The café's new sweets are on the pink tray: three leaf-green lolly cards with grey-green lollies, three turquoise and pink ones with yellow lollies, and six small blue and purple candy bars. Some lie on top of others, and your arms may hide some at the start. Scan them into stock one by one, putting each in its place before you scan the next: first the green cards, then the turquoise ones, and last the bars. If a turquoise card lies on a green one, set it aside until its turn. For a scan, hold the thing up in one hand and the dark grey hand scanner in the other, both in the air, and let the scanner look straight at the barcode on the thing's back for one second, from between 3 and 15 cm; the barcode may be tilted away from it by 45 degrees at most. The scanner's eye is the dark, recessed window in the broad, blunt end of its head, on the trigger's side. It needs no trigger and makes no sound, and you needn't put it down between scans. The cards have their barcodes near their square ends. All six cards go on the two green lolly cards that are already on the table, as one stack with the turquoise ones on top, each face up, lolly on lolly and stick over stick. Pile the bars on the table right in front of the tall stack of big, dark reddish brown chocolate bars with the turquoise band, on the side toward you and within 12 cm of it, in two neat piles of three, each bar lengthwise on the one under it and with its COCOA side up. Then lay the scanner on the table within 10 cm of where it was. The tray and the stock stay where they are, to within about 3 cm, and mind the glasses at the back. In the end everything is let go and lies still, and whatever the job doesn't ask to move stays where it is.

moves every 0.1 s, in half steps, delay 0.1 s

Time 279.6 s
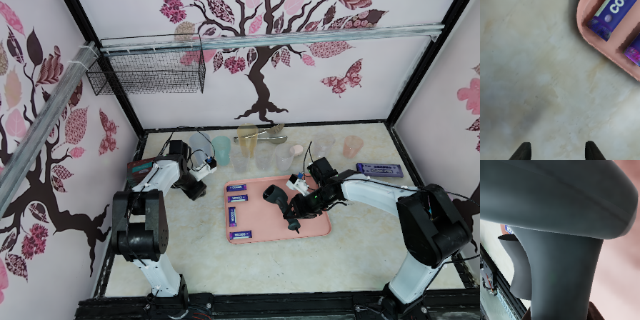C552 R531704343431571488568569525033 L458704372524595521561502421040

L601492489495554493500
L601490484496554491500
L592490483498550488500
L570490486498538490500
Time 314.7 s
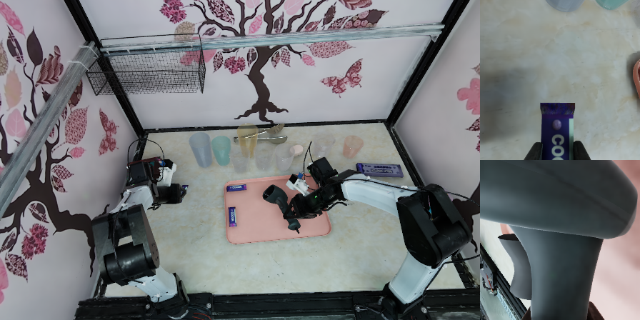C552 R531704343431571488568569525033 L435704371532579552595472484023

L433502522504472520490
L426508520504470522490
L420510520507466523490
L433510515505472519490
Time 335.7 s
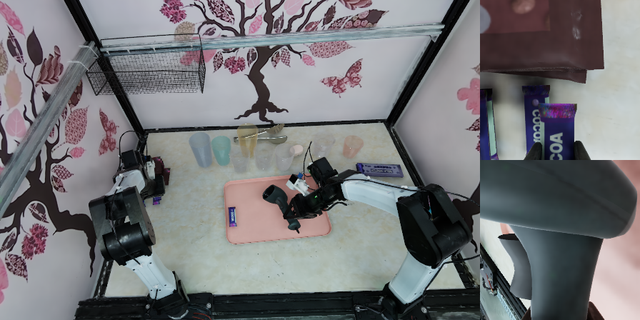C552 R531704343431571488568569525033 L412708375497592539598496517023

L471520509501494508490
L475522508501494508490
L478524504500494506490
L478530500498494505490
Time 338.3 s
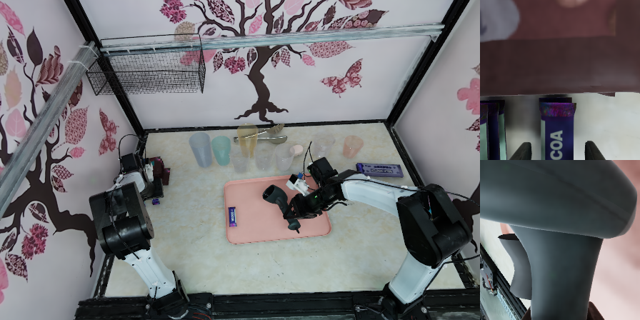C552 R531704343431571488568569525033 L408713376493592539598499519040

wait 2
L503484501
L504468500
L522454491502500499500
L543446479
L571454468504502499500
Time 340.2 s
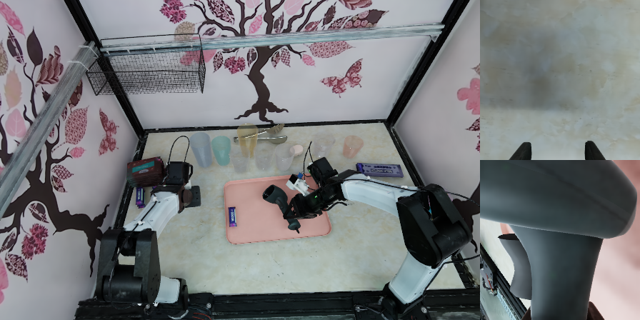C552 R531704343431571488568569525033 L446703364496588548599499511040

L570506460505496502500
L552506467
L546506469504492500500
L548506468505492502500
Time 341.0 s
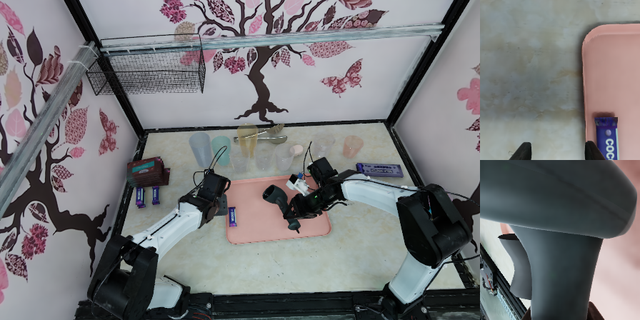C552 R531704343431571488568569525033 L469701357498585553600498507040

L540508465502494506500
L534510467500494506500
L513510478500492506500
L508510482498492507500
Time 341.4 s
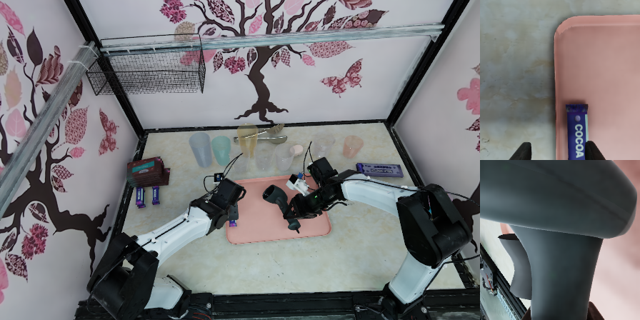C552 R531704343431571488568569525033 L478701352498584555600498506040

L507508484500492506500
L509506486500494506500
L508504488500496506500
L506504489500496506500
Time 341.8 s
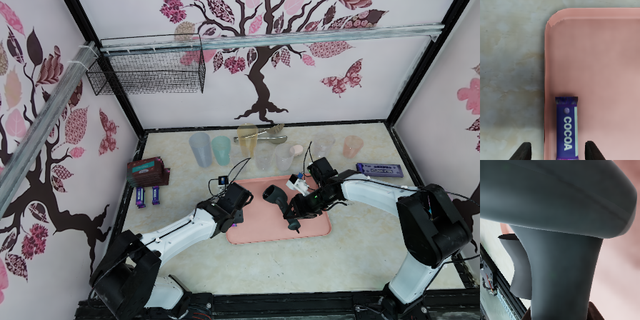C552 R531704343431571488568569525033 L481702351498583555600498507040

L505504490500496506500
L505504490499496509500
L503504490499496509500
L497504493498496507500
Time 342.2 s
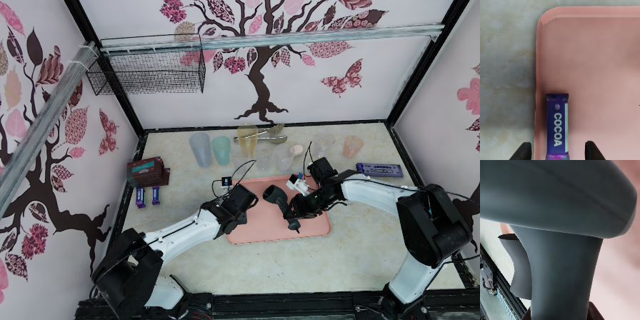C552 R531704343431571488568569525033 L484701350498583556600498507040

L491506493498496507500
L486506492498498507500
L487506494499498509500
L489506494499498509500
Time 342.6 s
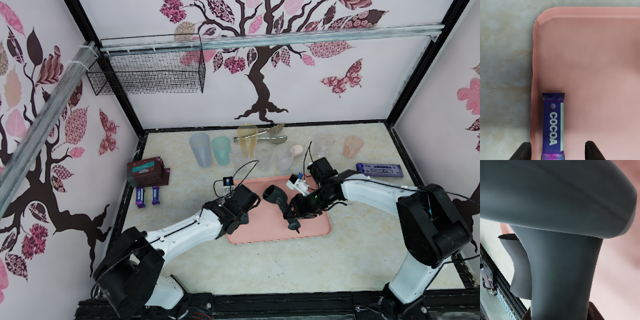C552 R531704343431571488568569525033 L484701350498583556600498508040

L489506494499498509500
L489506494498498507500
L492506495
L494504496
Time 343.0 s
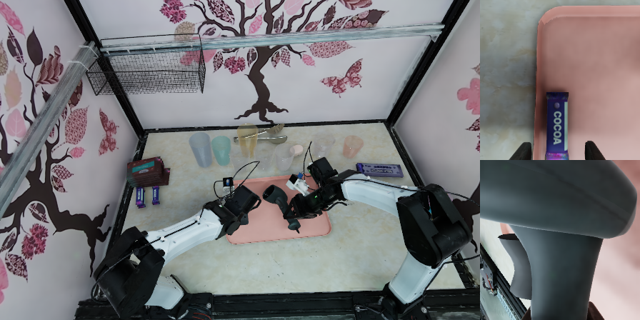C552 R531704343431571488568569525033 L483702349495583556600500509040

L497504497
L499504498
hold
hold
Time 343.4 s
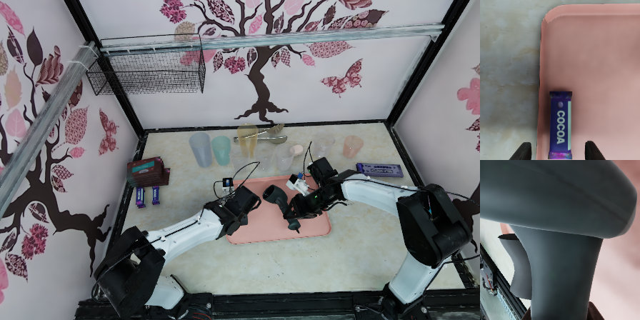C552 R531704343431571488568569525033 L483702349494583556600501509040

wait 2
L502514506
L504528511501500497500
L504528511
L504530511
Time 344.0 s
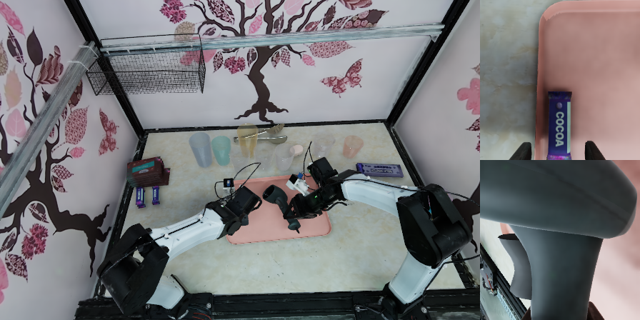C552 R531704343431571488568569525033 L483705350493583555600502509040

L507524512504500494500
L508526514504500494500
L505524513
L504516509
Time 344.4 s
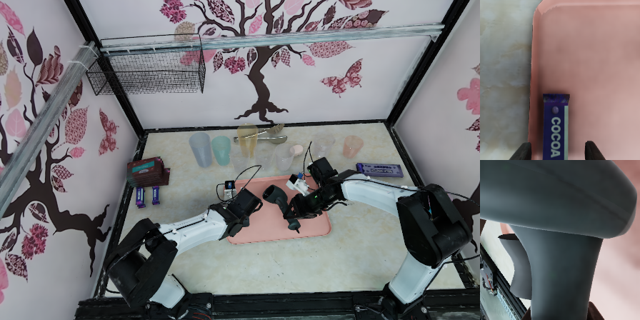C552 R531704343431571488568569525033 L484709351494583556600502509040

L502514510
L501516508
L499522509
L498524507
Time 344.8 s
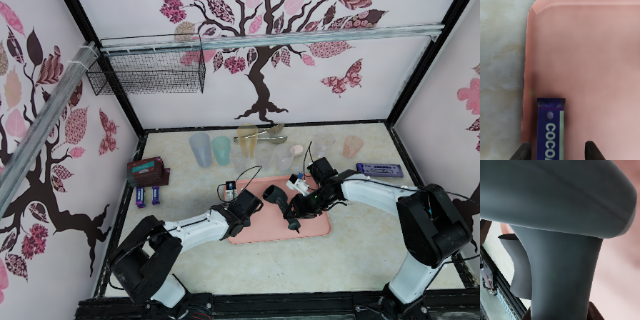C552 R531704343431571488568569525033 L485711352494582556600501509040

L498516507
L498510505
L496506506
L495506504
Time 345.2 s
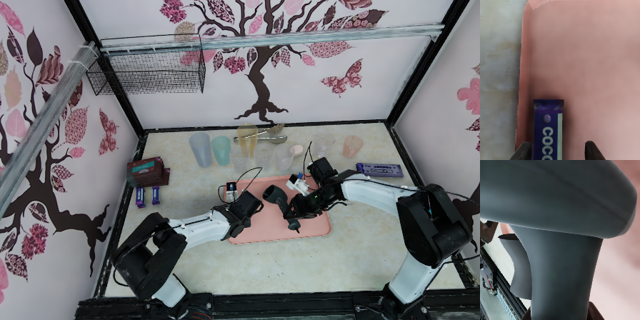C552 R531704343431571488568569525033 L485712352495582557600500509040

L494506502
L494506502
L496506501
hold
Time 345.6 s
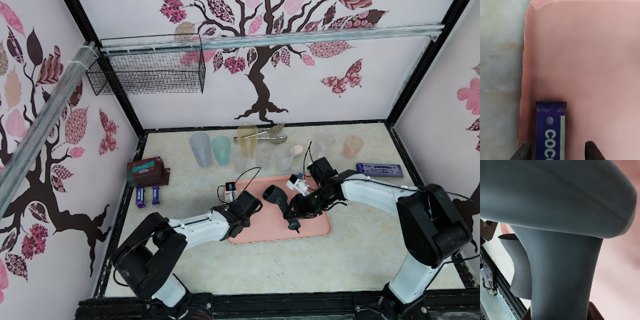C552 R531704343431571488568569525033 L484712352494582557599500510040

hold
hold
hold
hold
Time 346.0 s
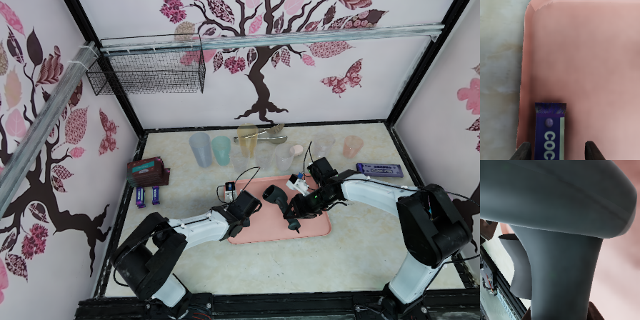C552 R531704343431571488568569525033 L484713352495582557600499509040

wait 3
L498506501
L498512501
L498510501
L499510503499500503500
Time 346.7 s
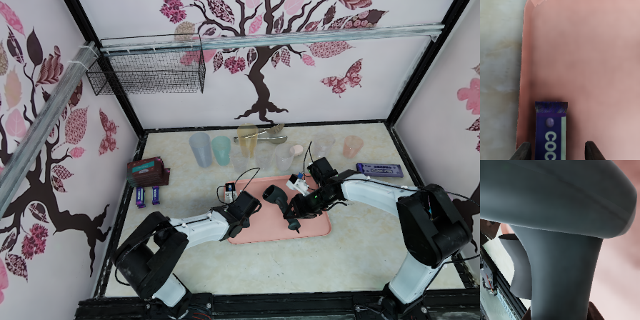C552 R531704343431571488568569525033 L484714352495583556600500509040

L501510504
L501508504
L501502504
L501498504
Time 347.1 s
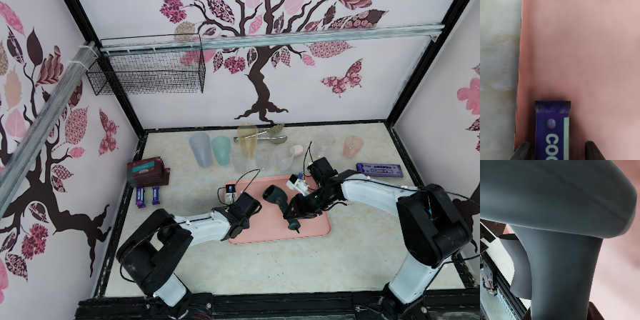C552 R531704343431571488568569525033 L484716352494583555600501509040

L501498504
hold
L501498502500500500475
L501498502500500500475
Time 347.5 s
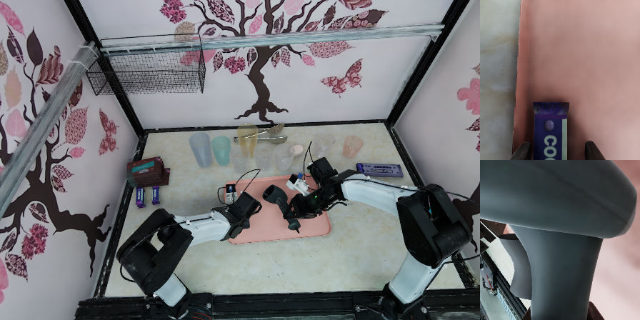C552 R531704343431571488568569525033 L484716352494583556600501509028

L501498502500500500487
L500498500500500500492
L501498502500500500492
L500498500500500500492
L503482501
L503464501
L514438508498500490490
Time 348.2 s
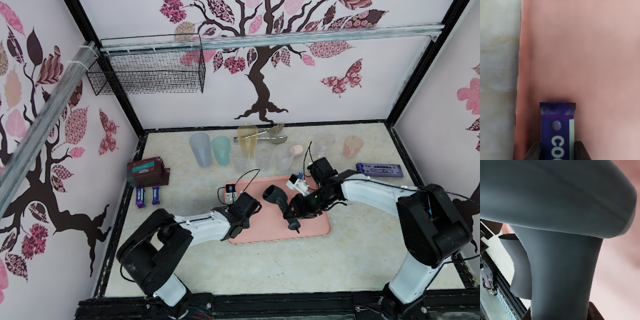C552 R531704343431571488568569525033 L483716352493583555600502509023

L523412515501502480490
L538400521500504468490
L547402520497506458490
L555408519493510454490
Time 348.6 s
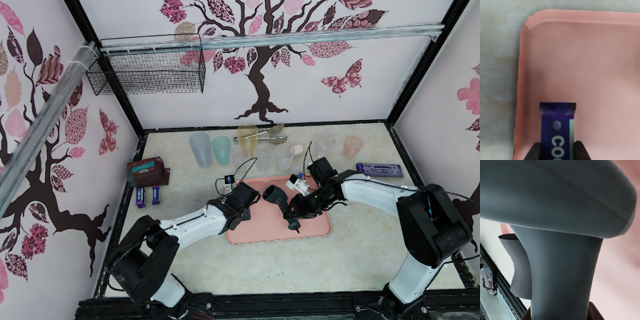C552 R531704343431571488568569525033 L488702357506583555599486509023

L560410517491510450490
L565406518492512447490
L569402518493512445490
L562408515495510448490
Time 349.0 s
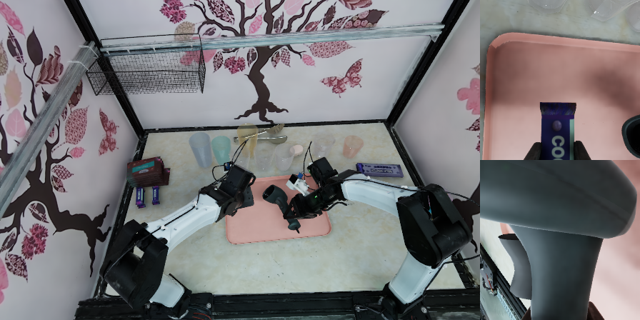C552 R531704343431571488568569525033 L495692361525582552594467507023

L558416512496508452490
L542438503497506465490
L530454499499504477490
L519464499501502485490
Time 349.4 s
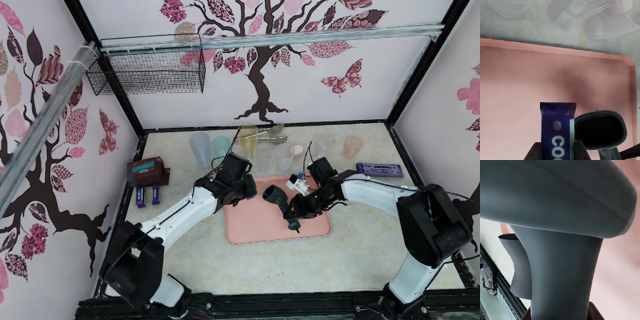C552 R531704343431571488568569525033 L500686362538578549588453506023

L515466501504502488490
L512464504505500490490
L512464504505500490490
L510466505505500492490
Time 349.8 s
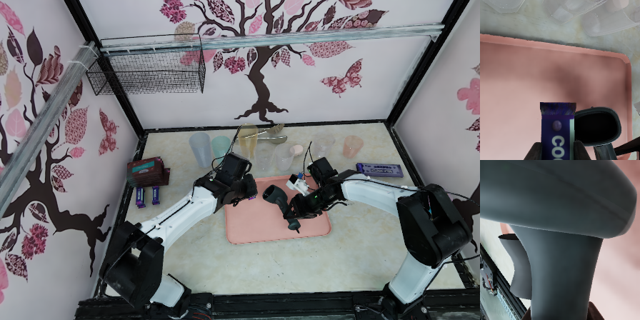C552 R531704343431571488568569525033 L501685362540578548587451506023

L505476502504500494490
L502488499
hold
hold
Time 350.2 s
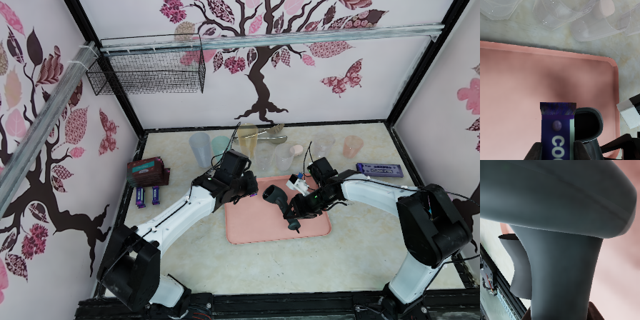C552 R531704343431571488568569525033 L502682363542576550586449505023

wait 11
R499500496506494498490 L474508504500500504490
R498500490514488497490 L445514508501498508490
R499500486519482495490 L421520512501496514490
R499500481523478493490 L409530508500498517490
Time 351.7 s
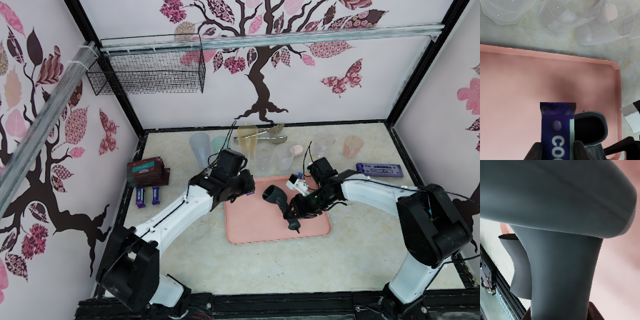C552 R531704343432572488567568531033 L494681366539576553586450508023

R498498477527476492490 L408542500497500520490
R501496480521480494490 L433542494494502517490
R504498481521480494490 L435540493494504517490
R506500483523480493490 L431538495496504517490
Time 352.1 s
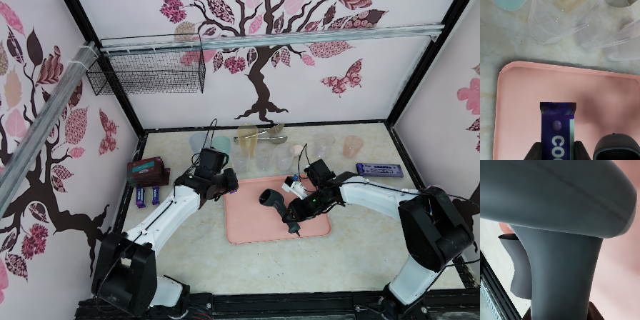C552 R529703341434574489564564543033 L484684367533578553589456510023

R504500477524478491490 L411542498496502519490
R503500480520480492490 L431538493496502517490
R504498481522480491490 L433536494496504517490
R505500481522480491490 L431536495496504517490
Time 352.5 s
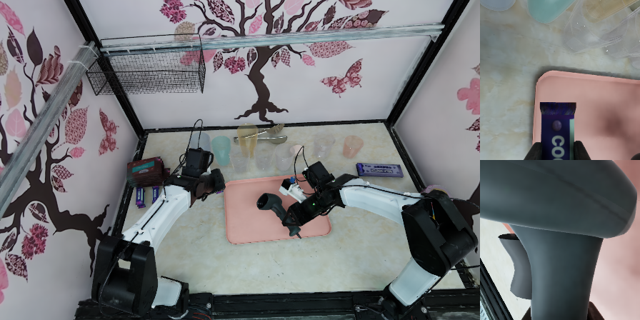C552 R529703339436576489560558555033 L472686369526580554592462511023

R506500478524476491490 L413542497495502519490
R505500481520480492490 L433540494495504515490
R506500483520480492490 L437540492493504516490
R507502480520478490490 L433544494493506516490
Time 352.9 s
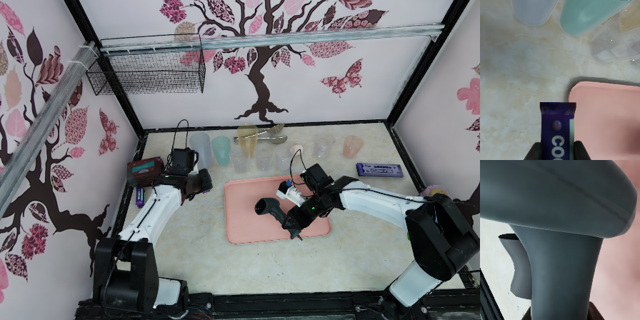C552 R529703336439579490555551566033 L460688370519581555594468513023

R506502476522476489490 L418548498494502517490
R505500481518480491490 L436548495493502516490
R505500481518480491490 L439550498491504516490
R508500482520478490490 L434548502493504516490
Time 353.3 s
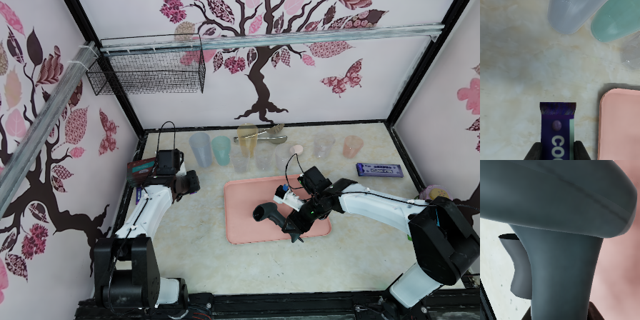C552 R528703334442581491549544576033 L448690371513582555596475515023

R506502478522476489490 L415548507496502517490
R507502480518480491490 L434538506497502514490
R508502482518480491490 L437536509499504515490
R508502482520478490490 L433536511499504515490
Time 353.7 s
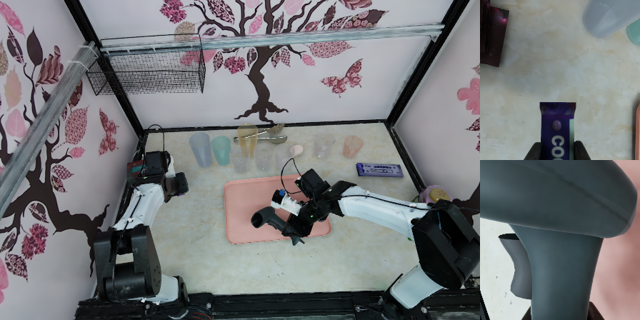C552 R527703331445583491541536584033 L437694372506584554597482517023

R507502480522476489490 L415540514498502518490
R508500482518480491490 L433534511499502513490
R510502481517480489490 L437530514499504515490
R510502481517478489490 L430524519502504516490
